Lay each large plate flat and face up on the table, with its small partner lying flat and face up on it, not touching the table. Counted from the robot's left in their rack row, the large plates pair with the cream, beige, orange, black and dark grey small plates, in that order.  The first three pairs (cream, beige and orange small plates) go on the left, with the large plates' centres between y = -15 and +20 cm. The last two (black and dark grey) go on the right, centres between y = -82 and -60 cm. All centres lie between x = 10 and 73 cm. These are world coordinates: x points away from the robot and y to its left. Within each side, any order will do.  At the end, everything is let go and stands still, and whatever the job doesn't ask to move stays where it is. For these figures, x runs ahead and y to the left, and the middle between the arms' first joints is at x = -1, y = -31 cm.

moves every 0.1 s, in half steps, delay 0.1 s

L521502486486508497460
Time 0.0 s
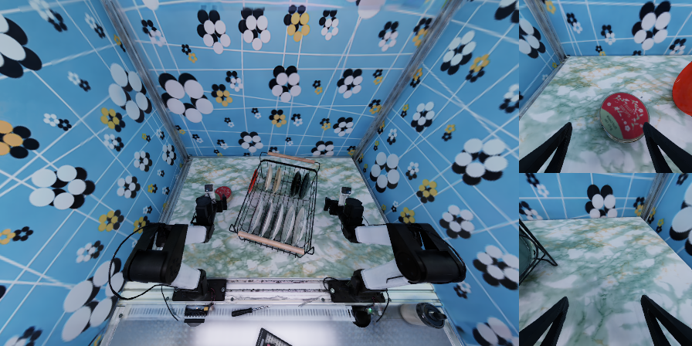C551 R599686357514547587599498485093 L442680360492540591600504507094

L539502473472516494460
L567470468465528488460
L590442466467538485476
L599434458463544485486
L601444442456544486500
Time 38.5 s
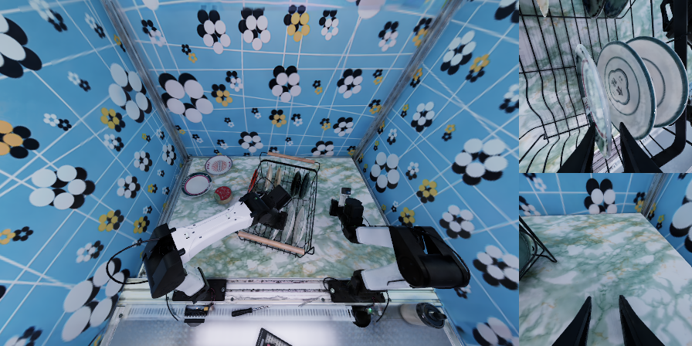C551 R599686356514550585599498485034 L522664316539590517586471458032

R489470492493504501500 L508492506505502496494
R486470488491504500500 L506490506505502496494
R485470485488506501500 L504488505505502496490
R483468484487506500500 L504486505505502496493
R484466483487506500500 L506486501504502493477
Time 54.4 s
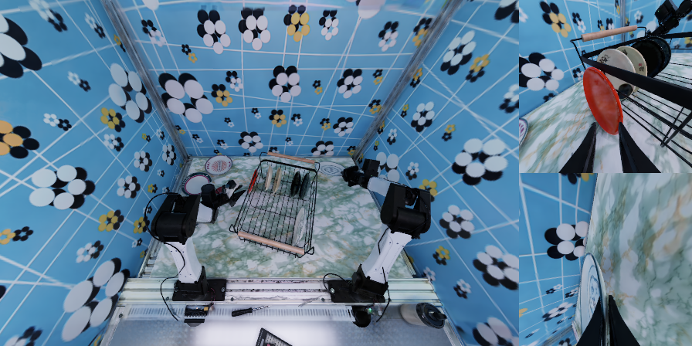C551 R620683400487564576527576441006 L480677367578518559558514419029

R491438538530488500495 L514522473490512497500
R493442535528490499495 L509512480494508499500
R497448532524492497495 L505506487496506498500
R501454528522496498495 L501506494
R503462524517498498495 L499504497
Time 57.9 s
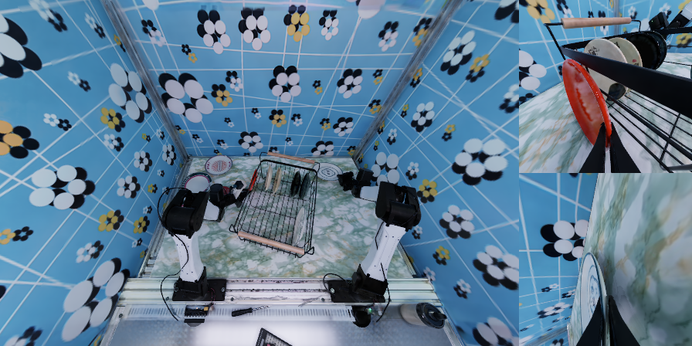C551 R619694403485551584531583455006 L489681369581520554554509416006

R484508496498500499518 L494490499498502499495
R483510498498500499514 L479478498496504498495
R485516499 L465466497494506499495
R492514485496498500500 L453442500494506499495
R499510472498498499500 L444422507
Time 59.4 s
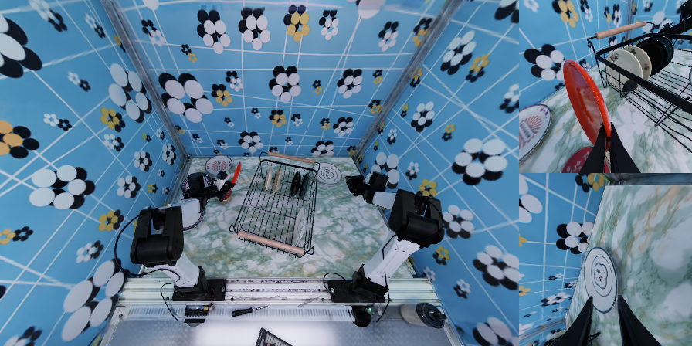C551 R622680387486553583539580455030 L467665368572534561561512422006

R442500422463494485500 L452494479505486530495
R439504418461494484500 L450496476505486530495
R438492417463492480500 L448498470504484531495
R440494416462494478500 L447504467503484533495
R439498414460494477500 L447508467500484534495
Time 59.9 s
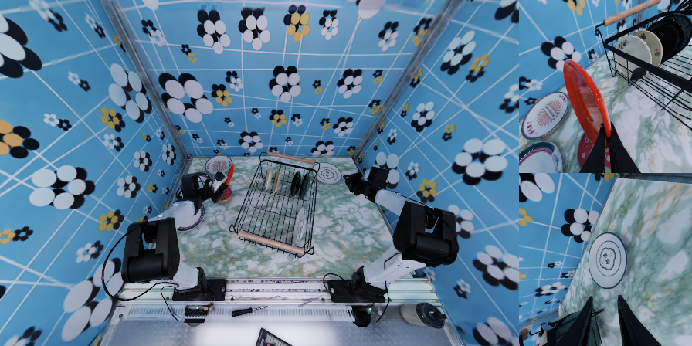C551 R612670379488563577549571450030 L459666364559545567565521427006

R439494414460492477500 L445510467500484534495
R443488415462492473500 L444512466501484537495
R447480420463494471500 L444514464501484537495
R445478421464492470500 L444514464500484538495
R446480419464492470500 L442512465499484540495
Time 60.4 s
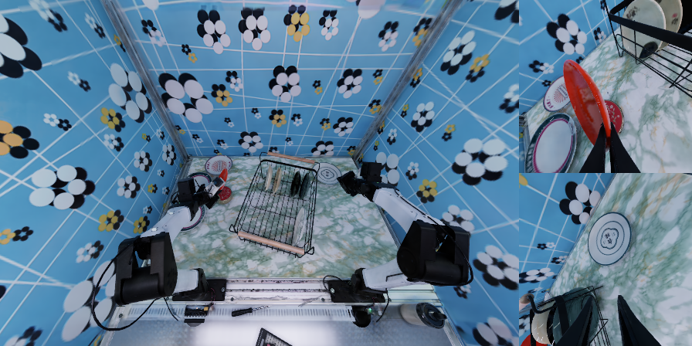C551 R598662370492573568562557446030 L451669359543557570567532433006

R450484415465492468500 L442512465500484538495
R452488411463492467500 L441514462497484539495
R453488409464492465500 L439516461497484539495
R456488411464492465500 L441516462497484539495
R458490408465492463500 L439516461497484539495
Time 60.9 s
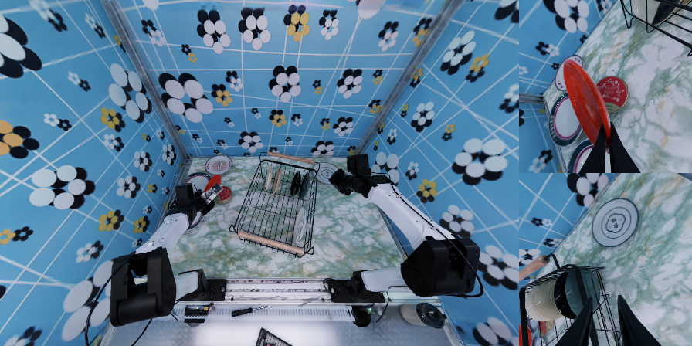C551 R583653362497581559575541448030 L442673352522567571565544438006

R459492406466494462500 L439516461496484541495
R462494405466494462500 L441516462497484539495
R466498403466494462500 L441516462497484539495
R470504403465496459500 L439516461495482540495
R474514405464496456500 L440514464496482538495
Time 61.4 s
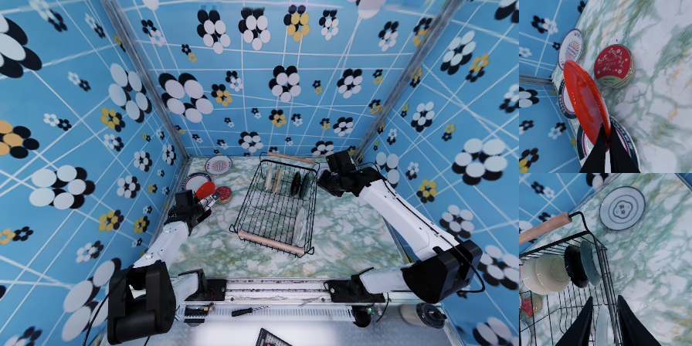C551 R568646351503586552586525455030 L433678345501573568560554441006

R474526405464496456500 L443512463496484538495
R479530403465494454500 L445514462496484538495
R481528404467494455500 L447512463496486537495
R483526405468494454500 L448512466496486537495
R486528407471494453500 L449508468497486535495
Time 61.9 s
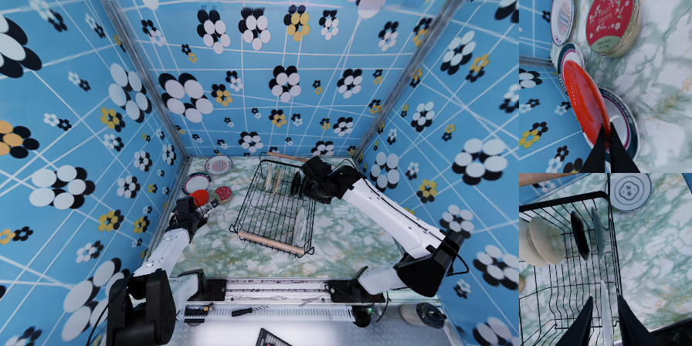C551 R553646338511590541593506463030 L425684337481576562554561442006

R493528410473494452500 L452504475500486534495
R512524427478496457500 L462494487504490527495
R520520436480498460500 L469492490506492523495
R525518443484498462500 L473490495508494520495
R522518446486496463500 L476492494506494519495
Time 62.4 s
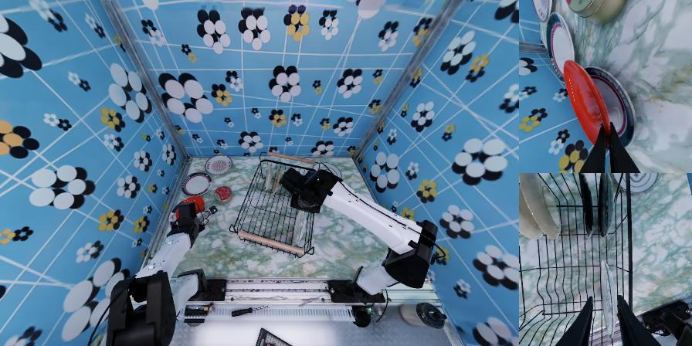C551 R545649329518592534595494469030 L420688332469576557549564441006

R524518450487496464500 L478492495505494516495
R528516456489498465500 L481488497506496514495
R531512462489498465500 L483490498507496513495
R532510465491498466500 L484490496505496512495
R533510468490498468500 L485490499505496512495
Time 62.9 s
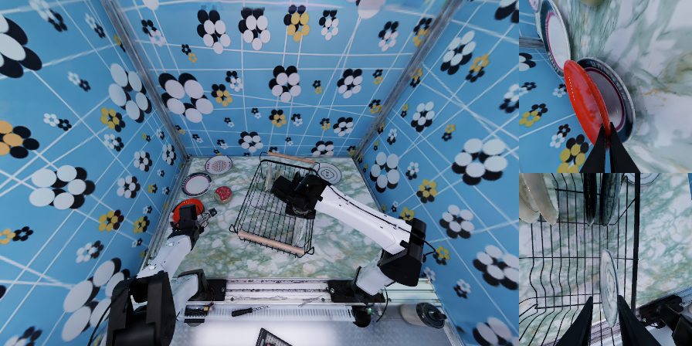C551 R541651323522592532595487473030 L418689329463576554546565440006

R534510466490496468500 L485490499508496511495
R535510469492496468500 L485490499506498510495
R538508470492498468500 L487490500506498510495
R541506474494500469500 L489486503507498508495
R543506478494500469500 L488484505508498506495
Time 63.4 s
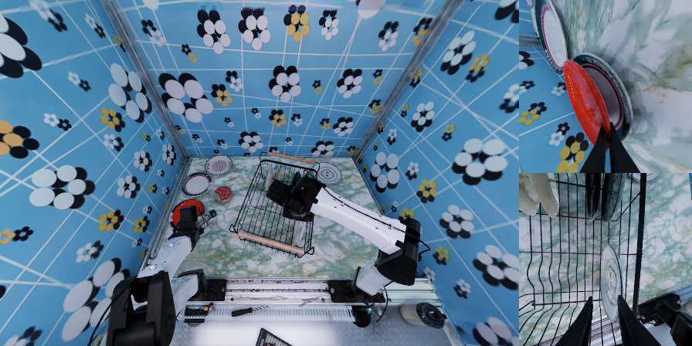C551 R539652321523592531595485474030 L418690328461575553545566440006

R544506480494500469500 L488486505508498506495
R544504480494498472500 L488486505508498506495
R544504480494498472500 L493486505508498506495
R540504480493500474500 L494490503504498505495
R536506483494500477500 L495494502
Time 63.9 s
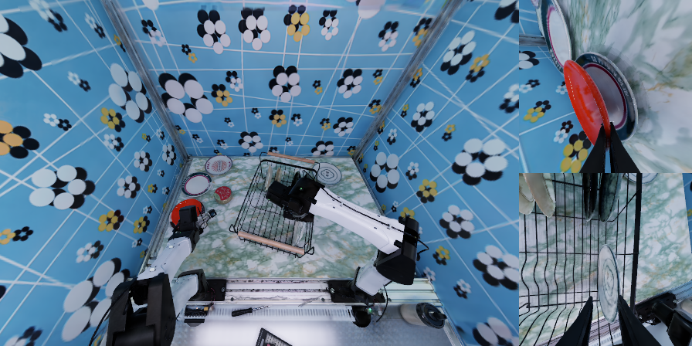C551 R541652321527591531595480475030 L417688329459573555543569442006

R528506485493500483500
R522504489495500488500
R514502491495500493500
R507502495
hold
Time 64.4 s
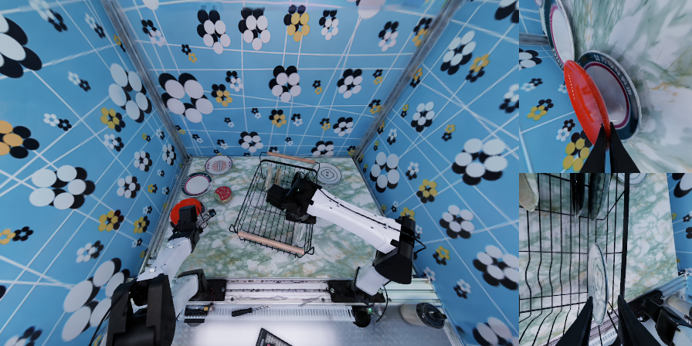C551 R545652319535589529593472475030 L416688329459572556543569442006

hold
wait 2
R505528512498498499500 L496506512510502503495
R510554524496496495500 L491512522519504508495
R512560529 L492528516514502507495
R507550533501500503500 L494536511509502505495
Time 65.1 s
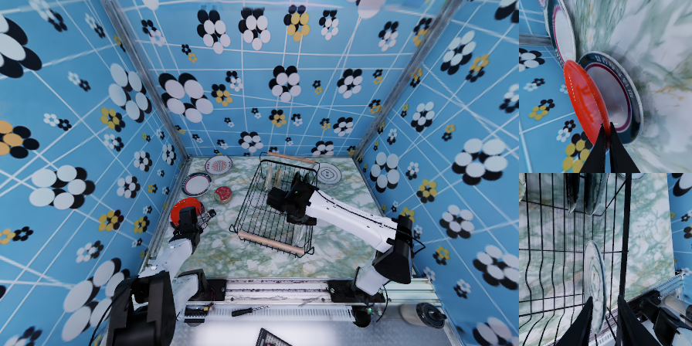C551 R547659319539589525591467477030 L416691329458570558541572444006

R504526522503500504500 L498524504502500501495
R503510511502500501500 L498518495498500499495
R502498505 L498506495496500498515
R502496505 L499504493496500498515
R502496505502500501489 L499502497496500498512
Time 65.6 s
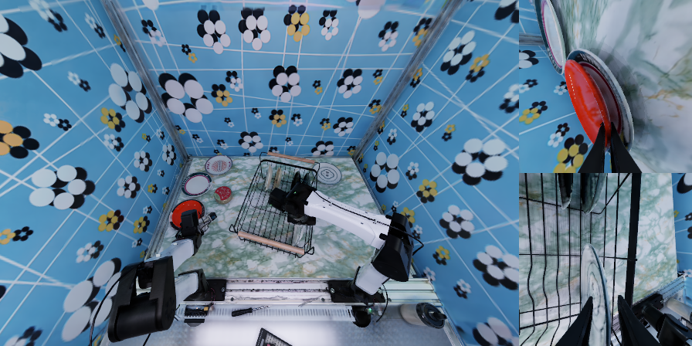C551 R548663321539589525591467476030 L415695329457570558541572444013

R502496505502500501489 L500498500
R502496505502500501474 L507500488495500497500
R502496505502500501480 L512500473492498498500
R503492504498500490494 L522496446486496497500
R504486500493500478495 L530502421480494496500
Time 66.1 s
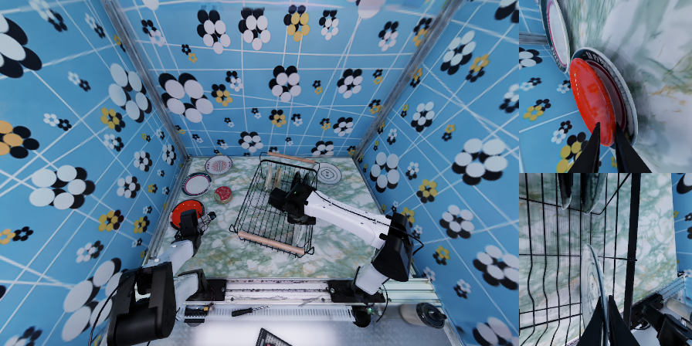C551 R548663321539589525591467476006 L416691328456568559540574446019

R496480503495500484495 L541500418476494490512
R496476503498500490495 L546504422473494486512
R511460497502498501495 L552498440475494480506
R519442494504496509495 L555482461481494476500
R531422489508496520495 L558468476485494469500
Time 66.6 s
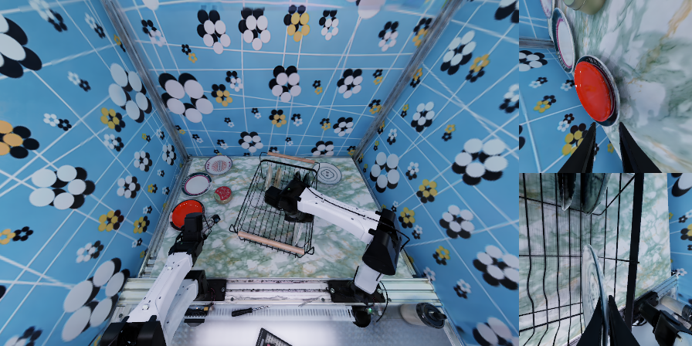C551 R547662322543588523590462477006 L425683322462571559544570444031

R540404485511496531495 L559466482486492467500
R545388492512498542495 L565468485483492464500
R539388498510498549495 L570472487479492462500
R531398510511496547495 L564480486476490465500
R520400517516494547495 L558486485475490466500
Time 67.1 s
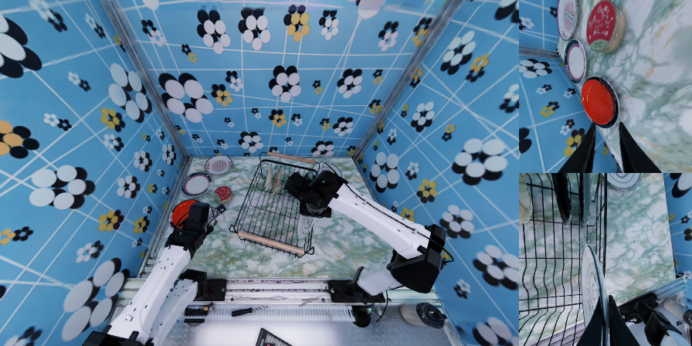C551 R557644323525592529595483473006 L438671326475576560558561446031

R512406520517492545495 L550494483475490471500
R521412525521492545495 L553488490478492473500
R528416528524494544495 L557484499481494472500
R534416534528496546495 L561480505481496472500
R539424537532498546495 L562480506479494471500
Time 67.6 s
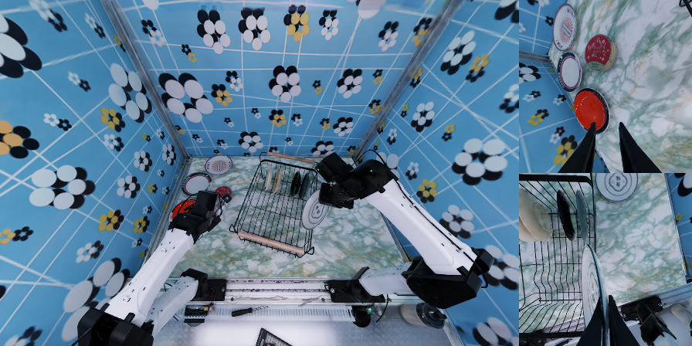C551 R568633326509594534595502469006 L448664330486582556568549445031

R540430539536498546495 L565482505477494470500
R541434542539498546495 L567486502475494471500
R542450540540500544495 L567488502475492471500
R542458545544500541495 L568488504473492470500
R541462547546500540495 L570486505473492470500
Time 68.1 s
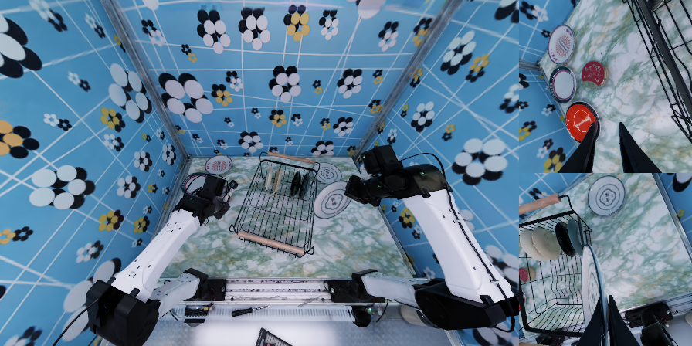C551 R586629329498591542588522457006 L460656338499585552577534446031

R541466551550500538495 L570488508473492470500
R541466556556500534495 L575490508473494470500
R541468556557498533495 L575494508472494472500
R538474556559500529495 L574498510470494471500
R537476558560500527495 L576500511469492472500
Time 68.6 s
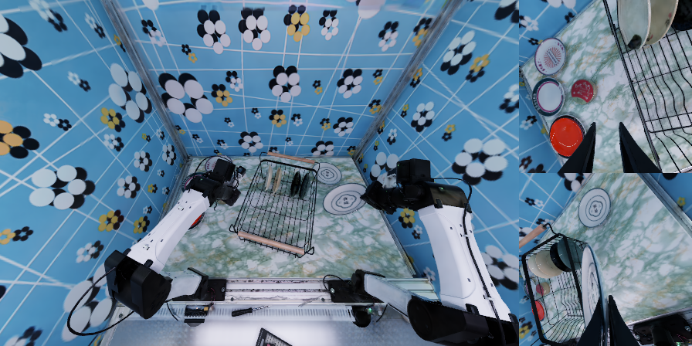C551 R602637330490585552574541447006 L474650346513587547583516447031

R534480559561500526495 L573500512469492472500
R530484559562498524495 L575504513469494472500
R526488561561496521495 L572508513469494472500
R525488561562494519495 L572510513468494471500
R520490560560494518495 L572516513467494473500
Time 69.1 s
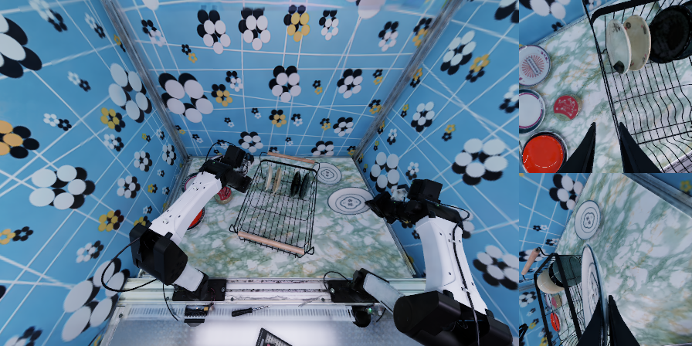C551 R612652332485577562559557443006 L487647356526587542587497451031

R519492562560496516495 L571518515467496473500
R515494562556496514495 L569522514467496473500
R513498561552494514495 L566526517467496473500
R511502560550492513495 L564528516468496474500
R509506559546492511495 L563530518467496476500
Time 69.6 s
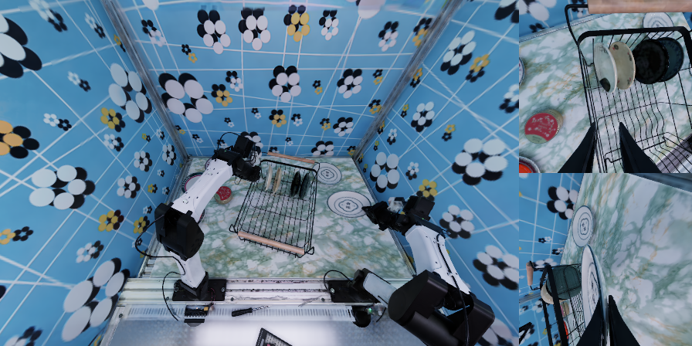C551 R616668334482569570546569444006 L499648366539585535587479455031

R507508556544492512495 L555536520467496476500
R505508555540492510495 L551540523467496476500
R505502555539492507495 L545542517468496479500
R502480551539490503495 L533534506473498483500
R501470550539490503495 L523532503475498487500
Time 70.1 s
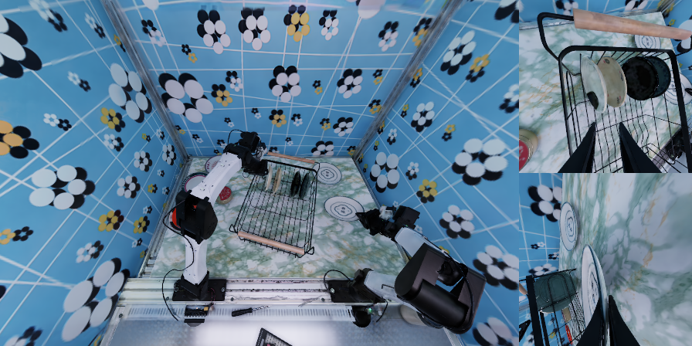C551 R617685335478568570537572442006 L508652375549582529585464461031

R500466547539490503495 L515530501477500488500
R497472544537490504495 L512530502479500489500
R495474540534490504495 L510534498478500491500
R495466540534490504495 L509532496480500491500
R496458541535488503495 L512528495481500492500
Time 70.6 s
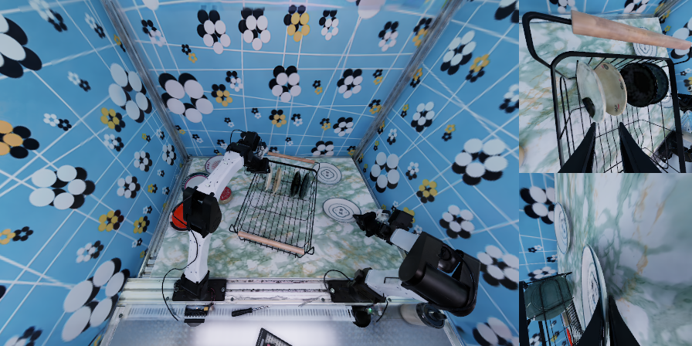C551 R617690337478565572534575443006 L510654379552581527583458464031

R495462536532488503495 L510526494483500493500
R494466533530488503495 L509524496483500493500
R493470530528490503495 L508524498483502493500
R492474528526490502495 L508524498485502494500
R493472526524492501495 L506524492484502496500
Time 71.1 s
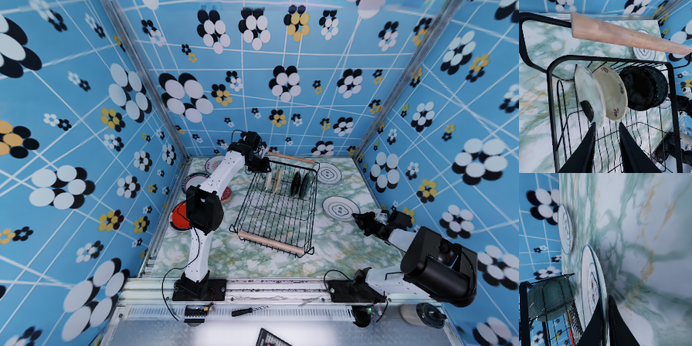C551 R617691339476562575532578446006 L511655381554580526582456465031

R495468522522492501495 L506524485484502496500
R495468522521492500495 L504522484484502496500
R495466522521490500495 L505522482484502496500
R494466520521490500495 L504522484484502496500
R496466520519490499495 L502522483485502499500
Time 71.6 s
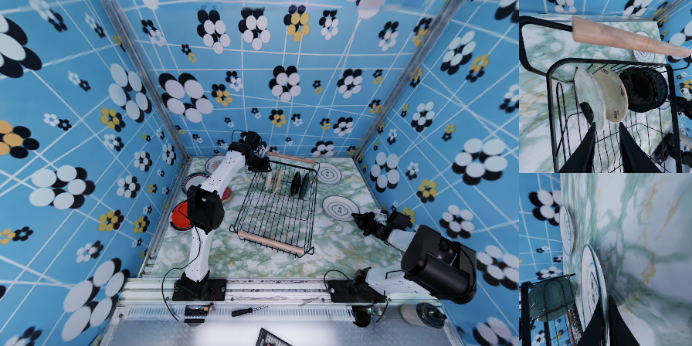C551 R617692339476561576532579447006 L512656381555580526582454465031

R494468520519490499495 L501522485485502499500
R494468520519490499495 L499516486488502501500
R495470518518492500495 L498506490493500501500
R497476514513494500495 L499498493
R497484510509496500495 L499496497
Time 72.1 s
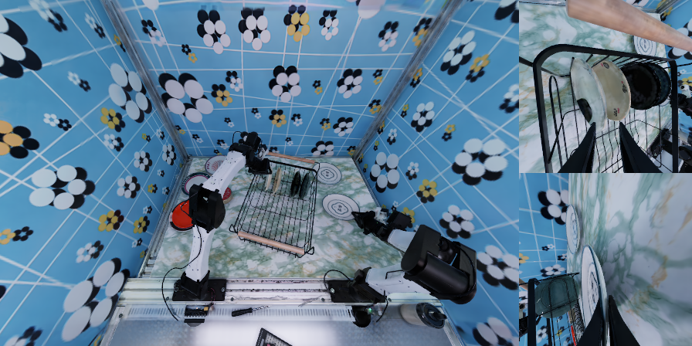C551 R617689341474556579533582453006 L512659379555581520582452468031

R500490504
R501496503
hold
hold
hold
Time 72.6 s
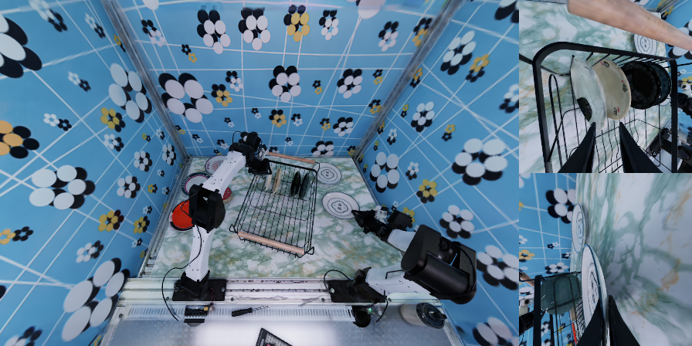C551 R616688341473554580533583455006 L512659379555581520582452468031

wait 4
R501508507503504499495 L514512512503502499500
R498516512504506500495 L525528525504504500500
R497530510504504500495 L530536525
R493542501 L529546522
R490538493496500500495 L520542509
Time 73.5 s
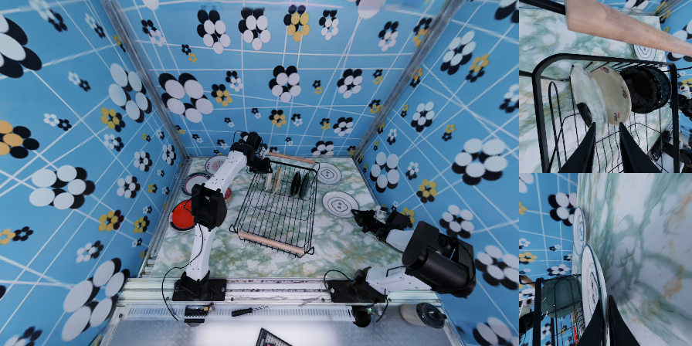C551 R617691343473552581531584456006 L514661382556581520581452467031

R488528489496500500495 L514528503500502500500
R490516493496500500518 L509520505500500500494
R489514494496500500518 L505520503499500502494
R490518497496500498514 L506516501499500502490
R492522498 L506516501499500502493
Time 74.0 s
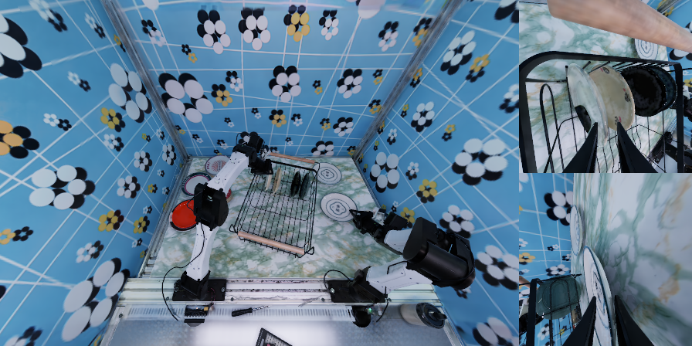C551 R616692343473551582531585457022 L515663382556580520581452467024

R493528474493498501500 L506516501499500502478
R495530450489494503500 L506516501499500502481
R504520425488492505500 L506516501499500502495
R512512405486494506500 L505514503
R499508420487492507500 L505514503
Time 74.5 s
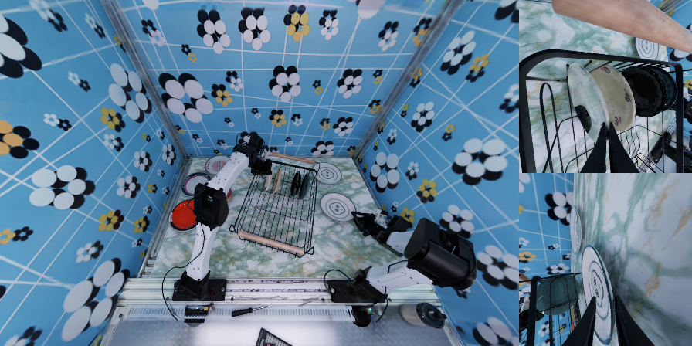C551 R619692338473551582531585457023 L515663382556581520582451468005

R484500433485490503508 L505502498501504498500
R476498438478492502508 L504490493497504496496
R473486440473494499500 L502470479496502498496
R473480445468496497500 L501448464494502499496
R464488456466496496500 L499420454498502499496
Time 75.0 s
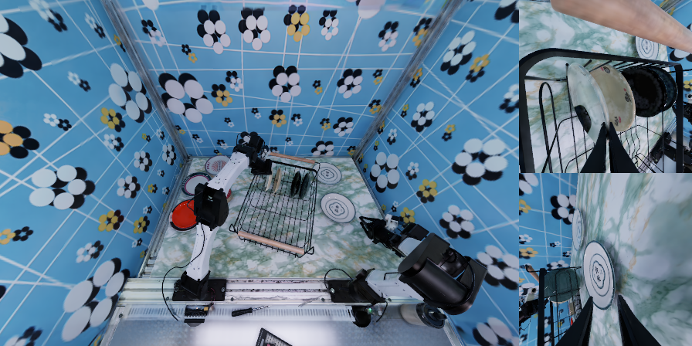C551 R621684330474553581537583457030 L515663381556581519582451469005

R462500460462498496500 L500394448504504497496
R461506463460500495500 L492372451509502496497
R461506468461500493500 L487346452517502493497
R473514470466504496500 L484356462520502492497
R475514471465506493500 L480350465524502493497
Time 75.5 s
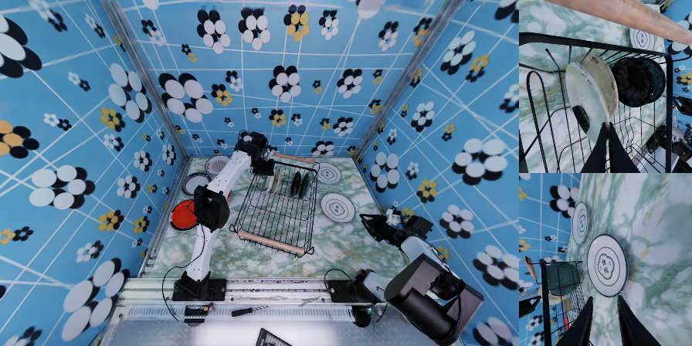C551 R616676329476561575545576453030 L517654375555581518581453466005

R476512473464506492500 L478354465526502493497
R479510475468506492500 L480374469522502493497
R475494480467506485500 L470356466531506494497
R467488480464508479500 L461338466540508496497
R473496479466506482500 L463354471536506496497
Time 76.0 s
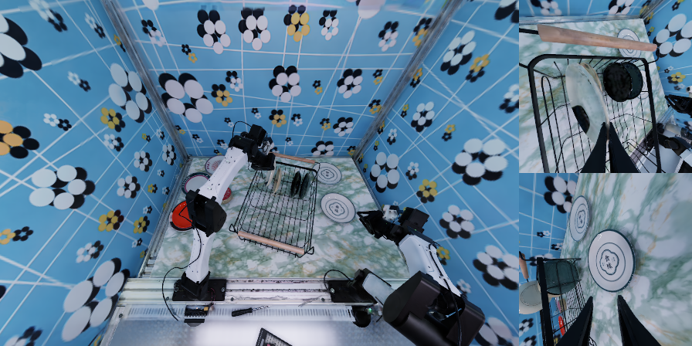C551 R610671330479569569552568448030 L516640373556579525580456459005

R478492482467510476500 L451356481543506500497
R479496480463514471500 L438368490547506505497
R460486486462512464500 L419398507546508515497
R463472489468514458500 L403416521547506523497
R473478488471518460500 L395446535541504526497
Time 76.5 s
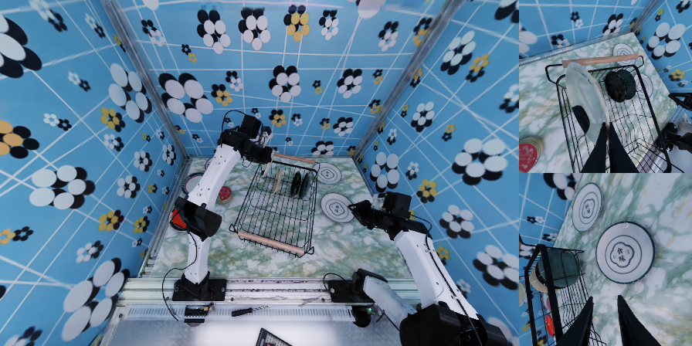C551 R597661334486576563564555447030 L509627374554575538579471446005

R480488487473518461500 L399468537532500529497
R486498488474518464500 L408480533528500528497
R488502489475518462500 L417490533525500529497
R489498492478518461500 L420502537522500532497
R490494493481520458500 L420500544524500531497
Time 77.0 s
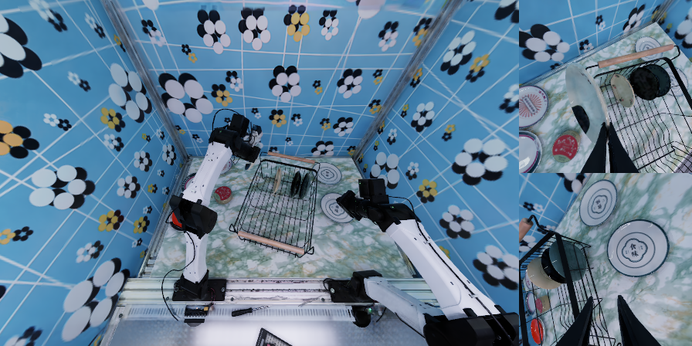C551 R584654337496581558572542446030 L494634382539581545582492444005

R489494494483520455500 L422506549523500533497
R488494496486520454500 L423522552520498535497
R490494497487518452500 L424528553517498536497
R493496501488518451500 L424532555516496538497
R495496502490518450500 L424530555516496538497
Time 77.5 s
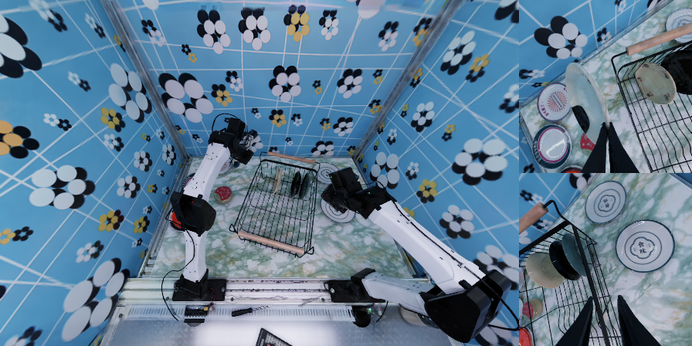C551 R571650341508583555577530443030 L483643389521585549581513443005

R495498502491518448500 L422528554516494538497
R496500503492516446500 L422526554514494537497
R497500505495516445500 L422526554513494539497
R500500504496516444500 L422526554513494539497
R502504505496514444500 L421528551513492539497
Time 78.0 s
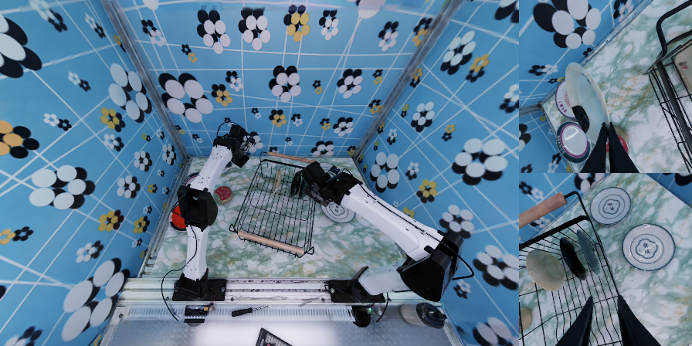C551 R560649345521582552579517441030 L474655397504586550576530443005

R502508508497514442500 L421528551513492539497
R506508510499512443500 L421524551513492539497
R510514512500512441500 L419526554513490539497
R510516515500512441500 L417526554512490541497
R512516515500510441500 L417524549513490539497
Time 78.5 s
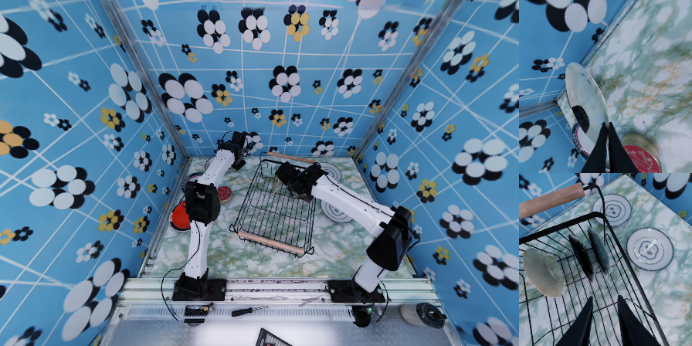C551 R549653351536579550578504437030 L465668404484584551568547443005

R514520516500510441500 L417524549513490539497
R517522516500508441500 L418520547514490537497
R519520515499506443500 L422516549515488535497
R528510506499504447500 L436502536513490527497
R532506503499502450500 L441496530511490522497
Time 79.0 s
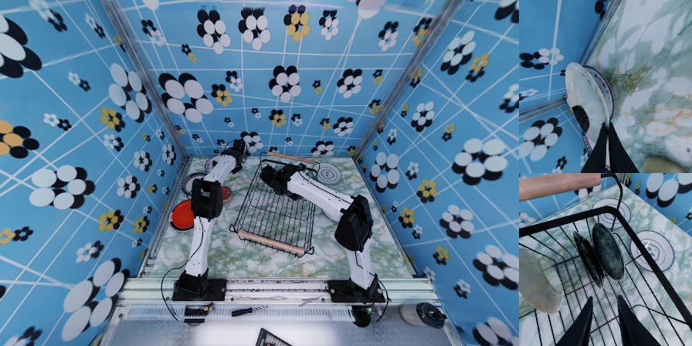C551 R543661358550573547574492433030 L456682411466579552557561444005

R533502502500500453500 L446486526512490520497
R529502504499498454500 L446484526513490518497
R529504502498498456500 L447486524510490515497
R530502498498496456500 L451484519510490512497
R531496496497496458500 L453482516510490512497
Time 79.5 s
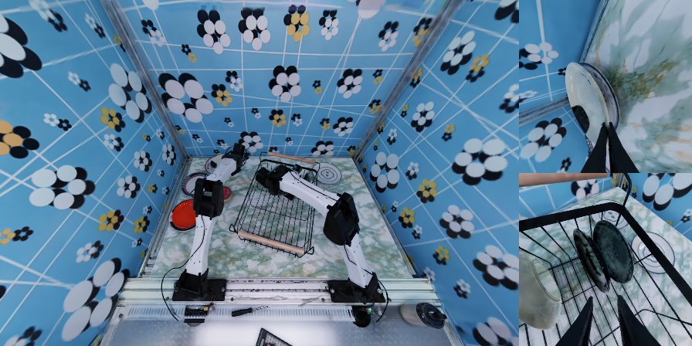C551 R542666361556569545571488431030 L451689414459575551551566444005

R531494496497496458500 L457474518510490510497
R529494497499496459500 L459472517510490510497
R529496497497496458500 L459476517510490510497
R530496495497496458500 L459474517510490510497
R531492494496494460500 L461466518511490508497
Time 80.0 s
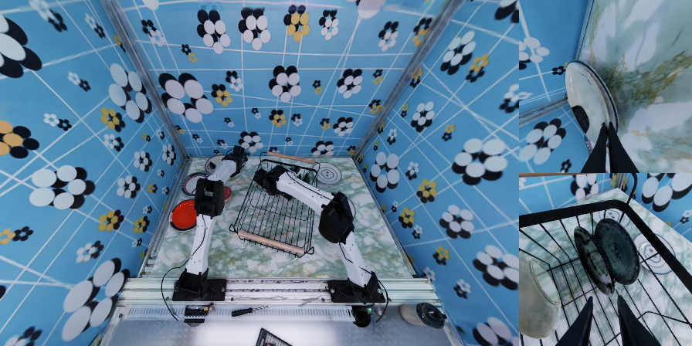C551 R541668362558568545570486430030 L449693415456574551548567444005

R534486491497494462500 L465458515512490507497
R532484490497494462500 L466456514512490504497
R535484489497494462500 L468456513512490504497
R535484489497494462500 L468456513512490504497
R532484490498494465500 L468456513512490504497
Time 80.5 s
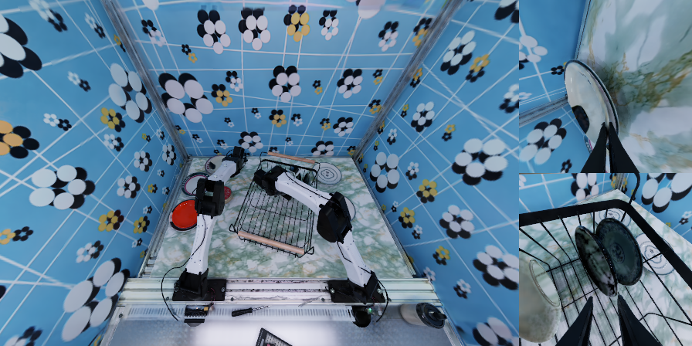C551 R541668362560566545570484430030 L448692416455573551548568444005

R529486493498496470500 L471460512510490503497
R524490493497496476500 L480468508508494502497
R520492497499498481500 L492478502
R513492498499498488500 L502492496
R507494499 L505492496
